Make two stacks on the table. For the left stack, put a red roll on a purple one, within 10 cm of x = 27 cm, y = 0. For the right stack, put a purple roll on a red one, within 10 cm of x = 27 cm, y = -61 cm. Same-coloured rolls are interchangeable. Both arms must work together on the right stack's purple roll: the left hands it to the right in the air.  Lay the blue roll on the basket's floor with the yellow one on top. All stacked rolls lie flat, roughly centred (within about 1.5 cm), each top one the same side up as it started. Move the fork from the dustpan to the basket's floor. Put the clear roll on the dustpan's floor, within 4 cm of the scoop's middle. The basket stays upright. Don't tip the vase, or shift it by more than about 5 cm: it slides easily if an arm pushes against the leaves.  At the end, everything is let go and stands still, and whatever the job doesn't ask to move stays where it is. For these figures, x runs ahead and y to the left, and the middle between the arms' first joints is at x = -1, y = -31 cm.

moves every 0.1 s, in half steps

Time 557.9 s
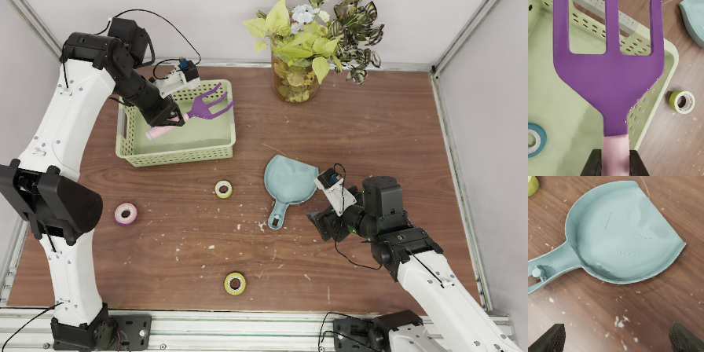C568 R535677302456575549578506562074 L454658353539592507555483418020

R470480520501514492500 L457548542502508493490
R470482520498516491500 L460562537500506493490
R466482521497516490500 L469568538502508493490
R458480521497516490500 L476576538501508492490
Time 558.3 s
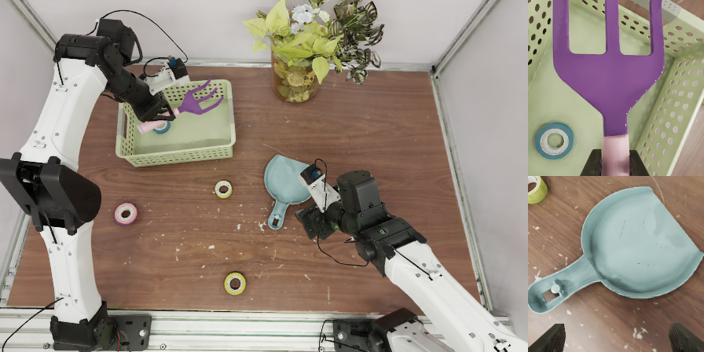C568 R527675302460579546580505560074 L447664359539591510553487416020

R450478520497516490500 L478596524492504493490
R446480518495518486500 L480608507486502495490
R460482517499516488500 L489586498488502494490
R459482518499518488500 L495582494488502494490
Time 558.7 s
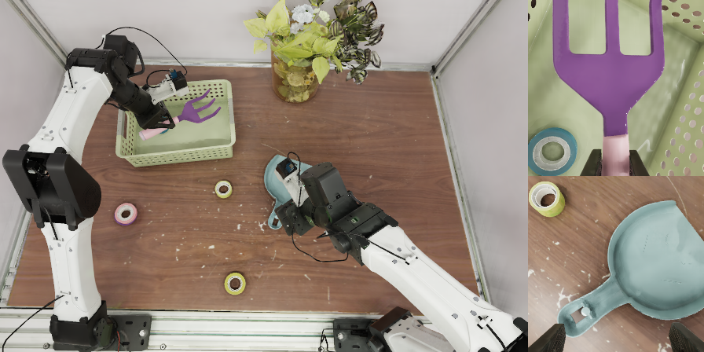C568 R518673303465584542581504559074 L444676360539592506552484416020

R462484516499518488500 L498576494491502494490
R458484517497516490500 L497570492491500494490
R460482517501514494500 L500560493492500493490
R473484518504512495500 L499548496495500494490
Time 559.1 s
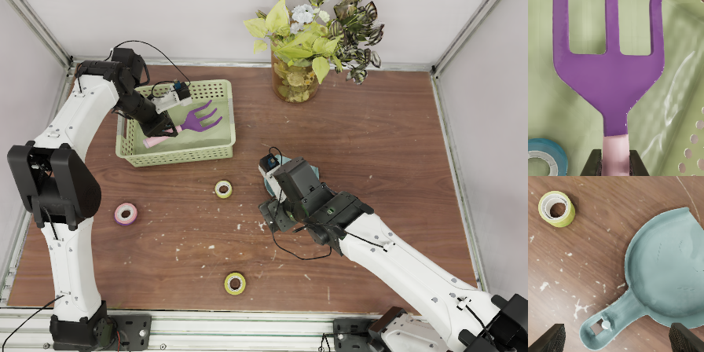C568 R510672304470587540583503556074 L444684359539592504551482416020

R475486516505510496500 L500540497495500494490
R476486515505508496500 L499532496495500494490
R478484517506508498500 L501528494495498494490
R480484517506506498500 L501528492494498492490
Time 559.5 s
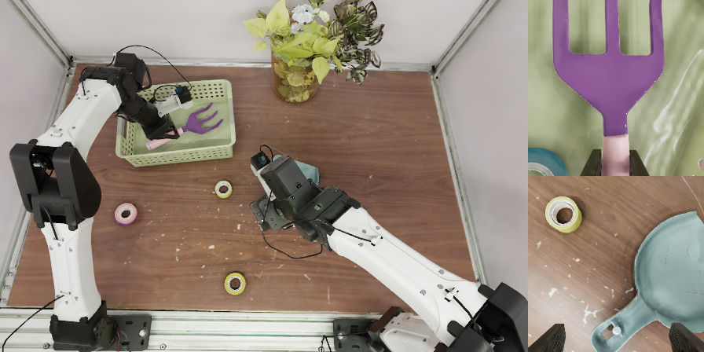C568 R506671304472588538584502555074 L444688359539592504551482416020

R482484519509506498500 L501526492494498492490
R482486516509506498500 L502518493495500494490
R482486516509506498500 L501518494495500494490
R485488516507506500500 L501514492495498494490
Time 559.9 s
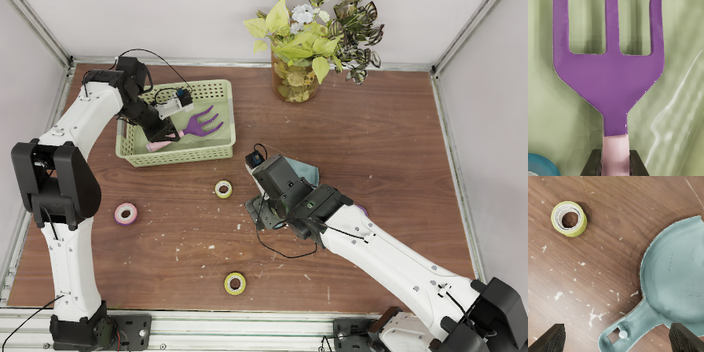C568 R504671304473588538584502555074 L444690359539592504551482416020

R490486517507506500500 L501514492494498492490
R495488516507506500500 L501510492492498493490
R496488515510504500500 L501504494495500494490
R496488515510504500500 L501502494495498494490
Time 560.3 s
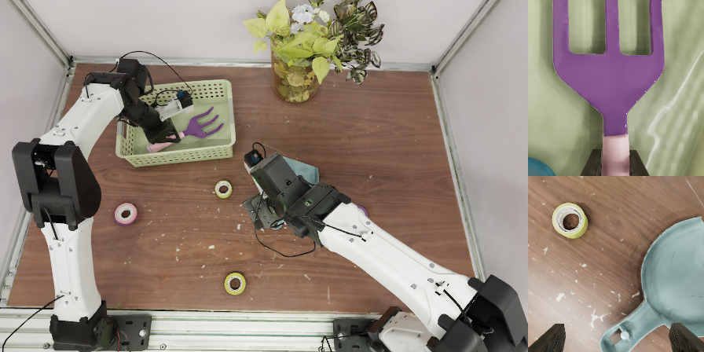C568 R504671304474589538584502554074 L444691358539592504551482416020

R496490515510504500500 L501502494495498494490
R495490514508504501500 L501504494495498494490
R492490513507502502500 L499504496496500495490
R493492510507502502500 L499504496
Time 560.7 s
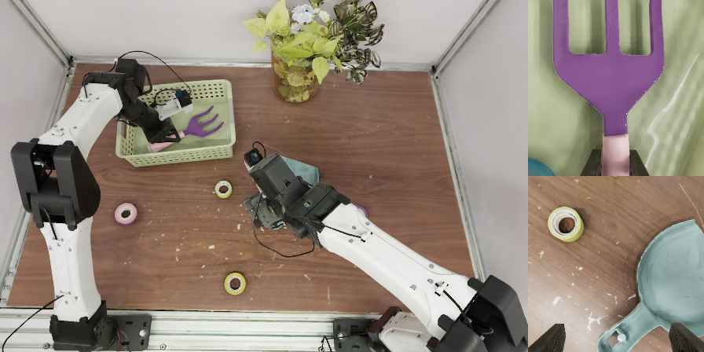C568 R504670305475588541585500553074 L444690358541591504551480416020

R493492508 L499506496
R495496504 L499506496
L500506497
L500506497
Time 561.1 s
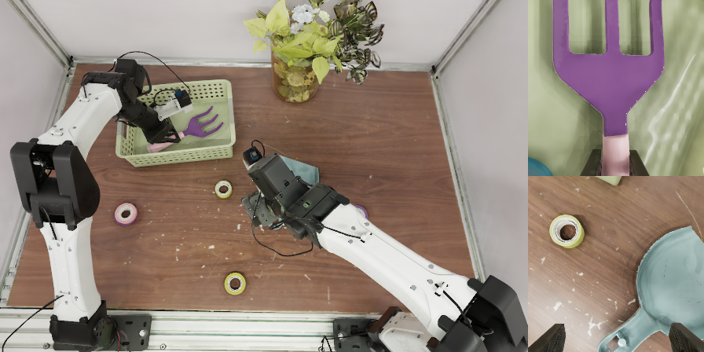C568 R503669306475587542585499553074 L444690358542591503551479416020

L500506500
L500506500
L500506500
hold
hold
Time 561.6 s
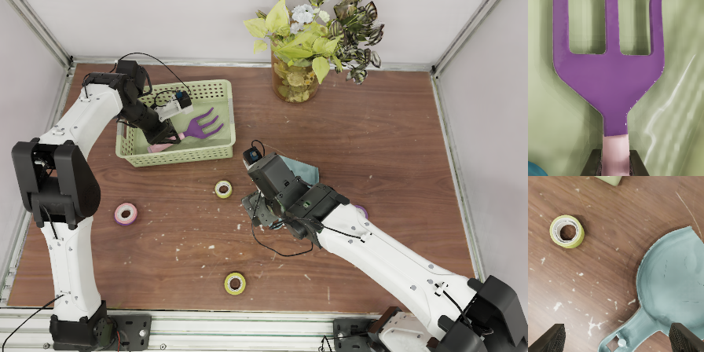C568 R503669306475587542585499553074 L444691358542591502551478416020

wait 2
R502500499498500501493 L500500503500500500517
R502500499498500501493 L501498502500500500517
L500498500500500500515
hold
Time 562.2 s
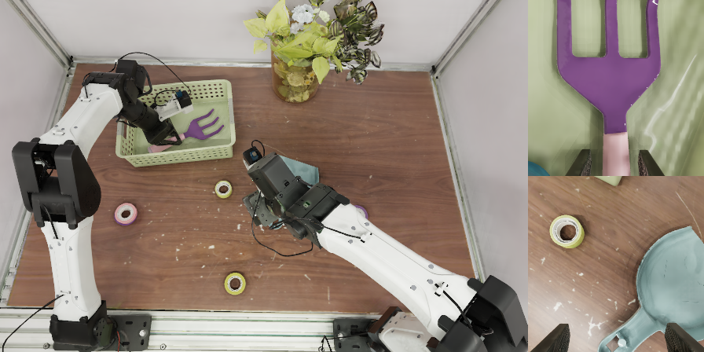C568 R503669306475587542585499553068 L444691358542591502551479416035

hold
hold
R498502501 L499492498
R494504502 L500484500
R488506504 L500470500
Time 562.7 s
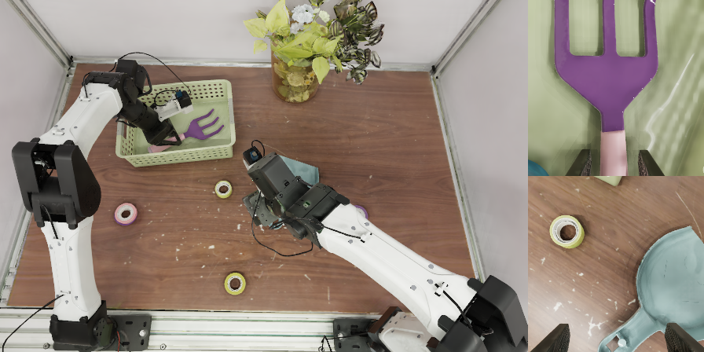C568 R503669306475587542585499552068 L444690358542591502551478417035

R483508508 L500460503
R480510510 L498450501
R476510511501502502500 L499442498
R472510509 L486430495501500502500
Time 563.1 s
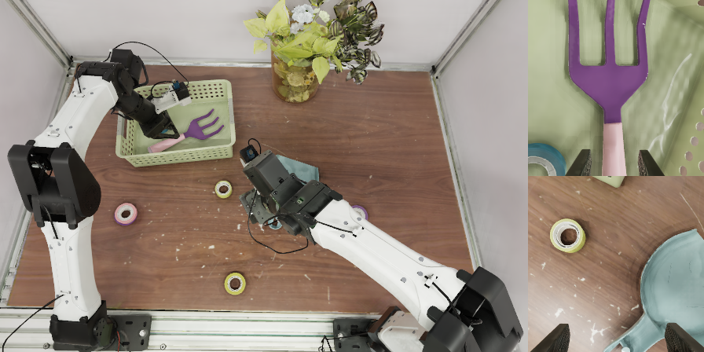C568 R501671308475587542585500552068 L444683359542591503550480416035

R472510509 L476422491
R479508508 L476442488
R482506509 L476436481503500500500
R484506509 L477436470506502501500
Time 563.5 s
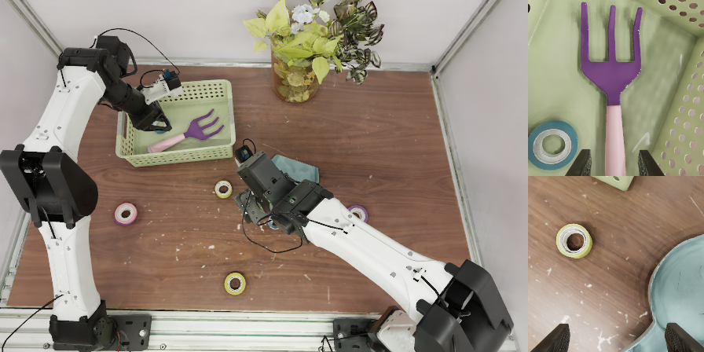C568 R498672308474587541586501552068 L441675359542591504551480416035

R482506509 L480422467510502500500
R482508509 L485400456517500500500
R480510510 L491396444522500499500
R482508509 L497416445520500500500
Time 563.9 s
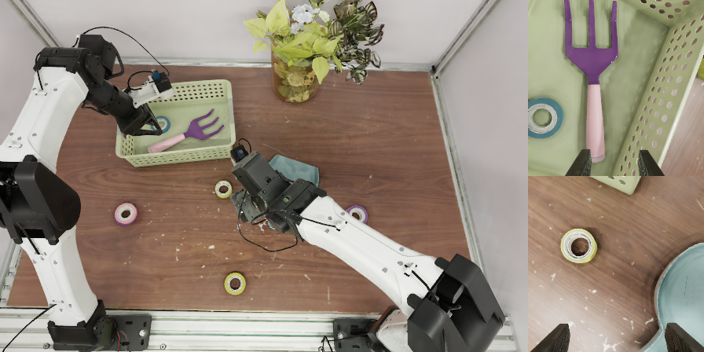C568 R495673309474587541585501552068 L439665350542591506550482416035

R482508509 L502438446520500500500
R484506509 L506460441516498501500
R483508510 L510472430511498502500
R483508510 L513472428513498500500
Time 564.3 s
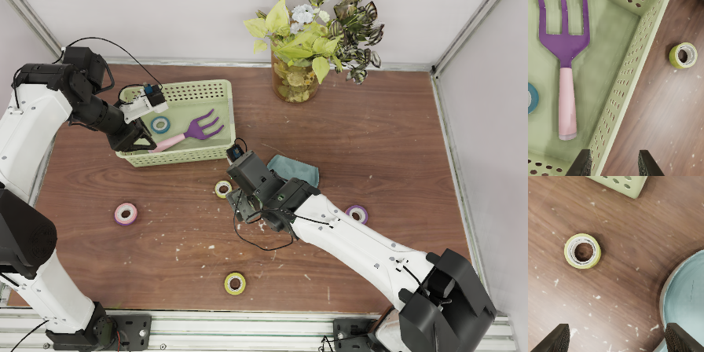C568 R493674309473587541585501552068 L439660338542590507551483415035

R482510509503502498500 L516472428514496502500
R483510508 L519476426514496502500
R483510508 L522482426514496502500
R484510509 L521488427512496503500
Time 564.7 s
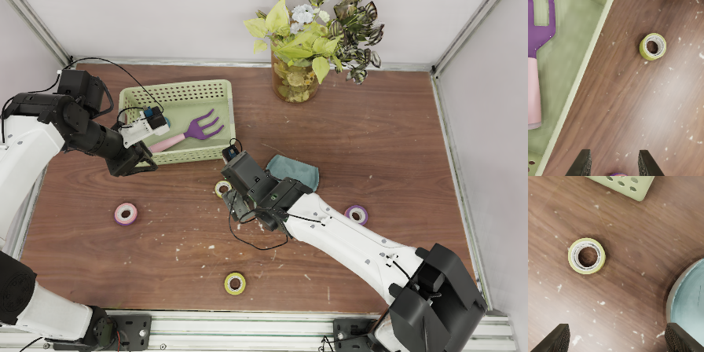C568 R491675310474587541586501552068 L442659323542590509550485415035

R483508510 L519492428512494503500
R483510510 L519498428512494503500
R482510509 L521502427512492503500
R483510508 L520504433512492503500
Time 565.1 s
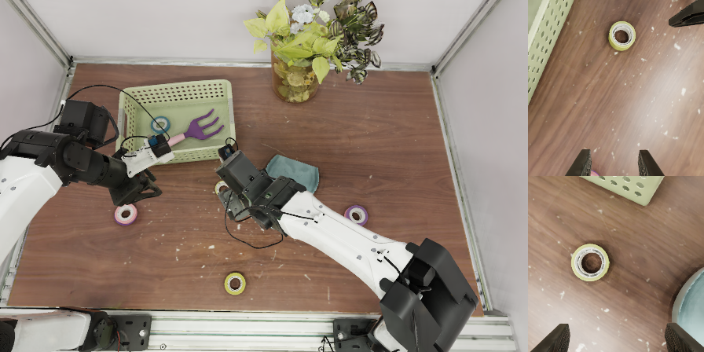C568 R489676311474587542586501552068 L446660309542590511551486415035

R483510508 L524508435514490505500
R483510508 L525512436512488506500
R484512509503502498500 L525514439512488506500
R483512508 L525516444514486505500
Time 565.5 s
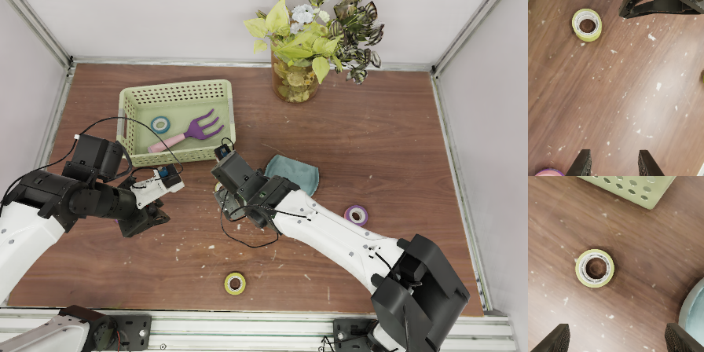C568 R487677312474587542586501551068 L451663295540591513551489415035

R483512508 L527518445514486505500
R483510508 L529518446514484505500
R483510508 L535514449514484502500
R484512509 L539512451514484499500
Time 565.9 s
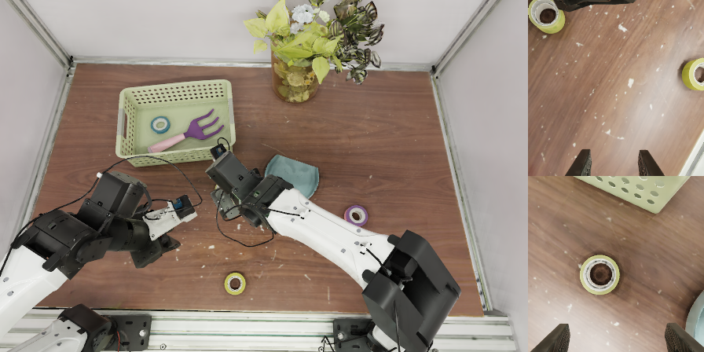C568 R484678312474587542586501551068 L457666282538591515551493414035

R483512508 L540512453516484498500
R483514508502502499500 L547510455516484495500
R483512508 L550508460517486492500
R483512508 L555508464516484488500
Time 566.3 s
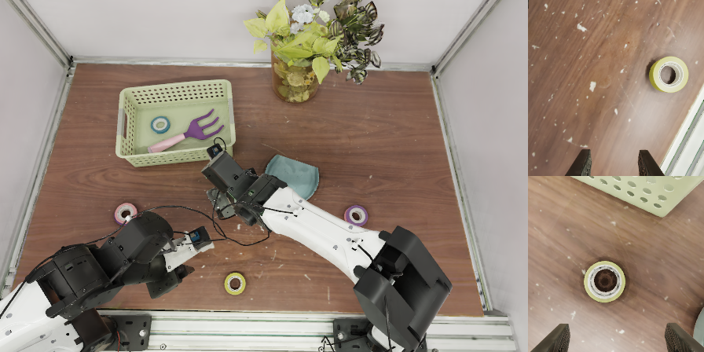C568 R482680313474587542586501551068 L465669270538591516548496412035

R488510507 L539502486516482488500
R486512505 L545504487514486489500
R486512505 L552506486513490490500
R485512506 L560514477512496493500
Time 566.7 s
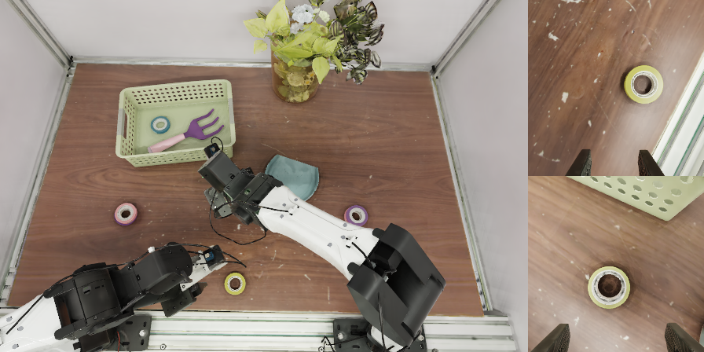C568 R481680314474587542586501551068 L472672263539590517546497411035

R488512507 L553516481508496494500
R489510506 L543518498510492493500
R491510504 L537516510510490490500
R491510504 L535518514512490489500
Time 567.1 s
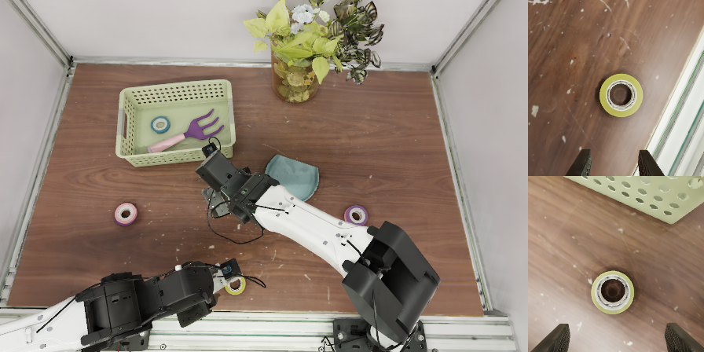C568 R479681314474587542586501551068 L477676259538591517545497411035

R491510504 L532514513512490489500
R492510503 L530510513512492489500
R492510503 L526506515512492489500
R492510503 L524506515510492490500
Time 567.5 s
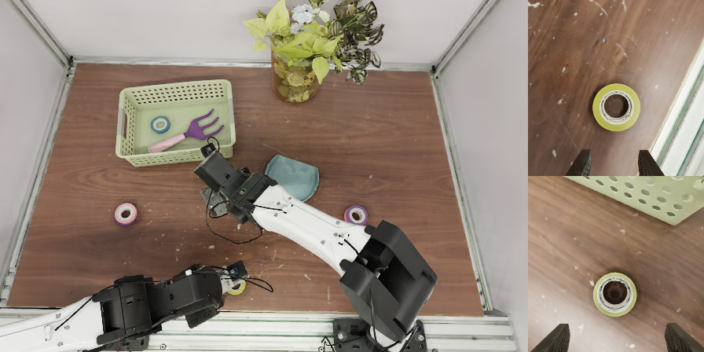C568 R479681314474587542586501551068 L480679259539590518546498411035

R492510503 L522506513511494492500
R494510505 L522506513510494493500
R495508504 L518504511510494493500
R495508504 L514500512508494491500
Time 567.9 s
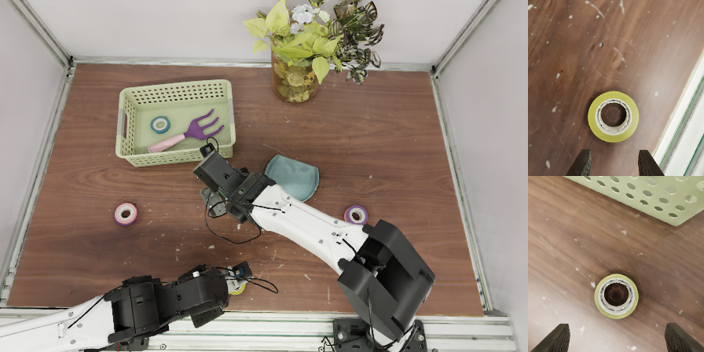C568 R478682314474587542586501551068 L482681259539590518546498411035

R495508504 L511494512508494491500
R497508502 L510494513508494491500
R497508502 L507494512510494493500
L507494512510494493500
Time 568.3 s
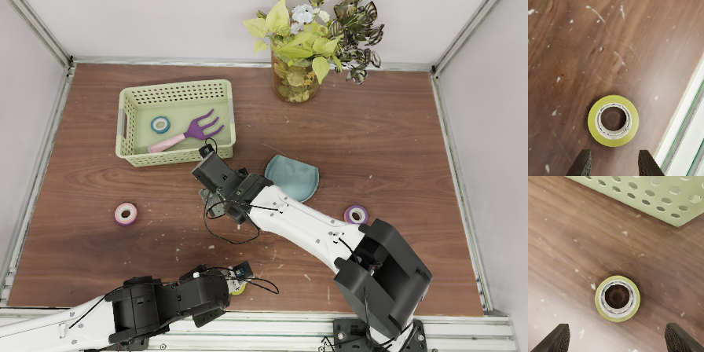C568 R478683314475587542586500551068 L483681259540590520546499411035

L504494509508494494500
L506492508505496494500
L504492505502498496500
L502494503
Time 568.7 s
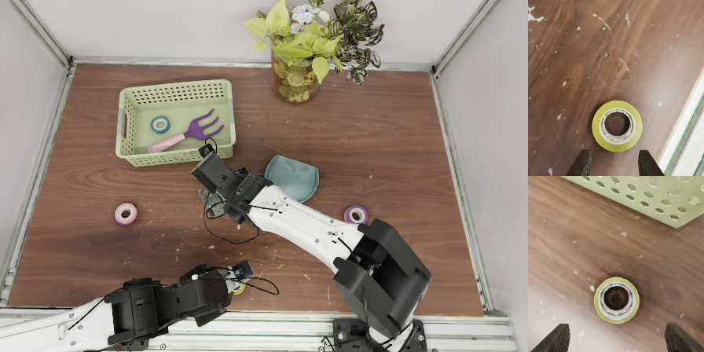C568 R478683315475587543586500550068 L484681260542588523548500412035

hold
hold
hold
R498516504 L506516501500500500537
R496530508 L510532503500500500537
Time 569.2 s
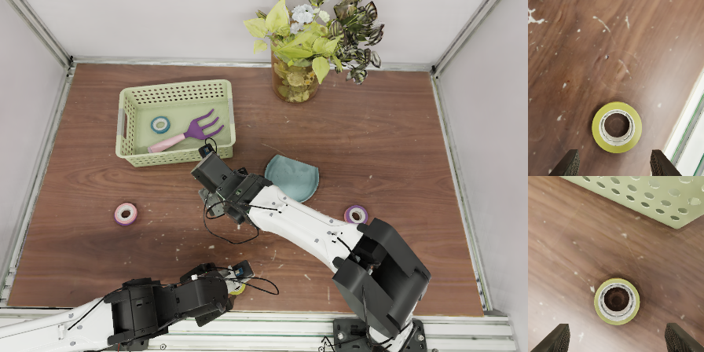C568 R477683315475587543586500550068 L484681260542588523548500412062

R496540511 L512542503500500500519
R497540510 L511544504
R499532508 L514534505
R502522506 L514520505
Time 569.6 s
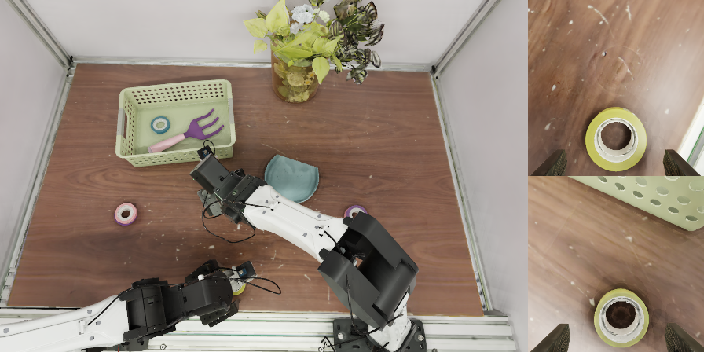C568 R476688317475587543586500550068 L485687260542588523548500412072

R505522506 L514518505
R505522506 L511518504
R505526506 L509524506
R503526508 L508526504
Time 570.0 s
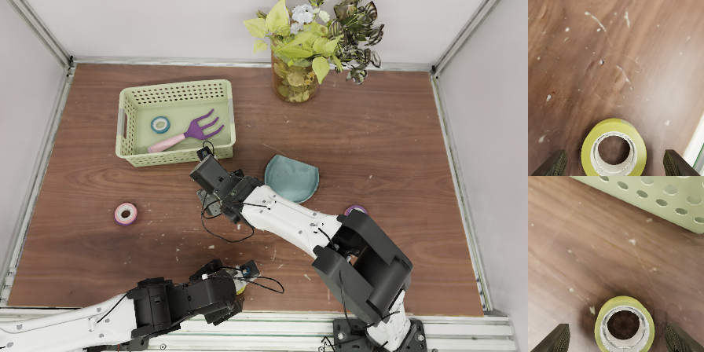C568 R475691317475587543586500550068 L487689261543587523548500412072

R503522508 L508524504
R503512508 L504518502
R502504506 L501512502
R501500504 L498510501
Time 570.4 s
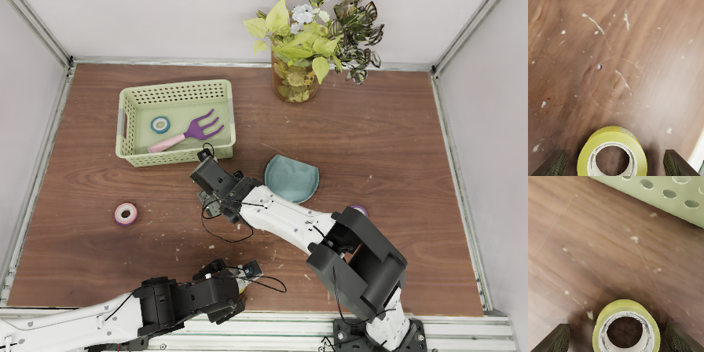C568 R475693317475587543586500550068 L488690261543587523548500412072

R502500506 L497512500
R504500505 L496512501
R502500503 L496512501
R502502503 L496512501
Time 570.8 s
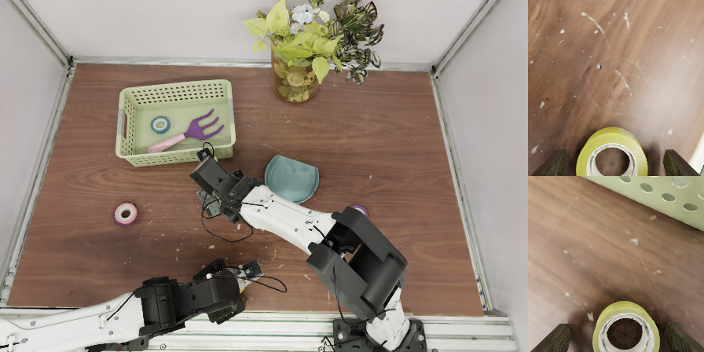C568 R474693318475587543586500550068 L488690261543587523548500412072

R502502503 L496508501
L498504501
hold
hold
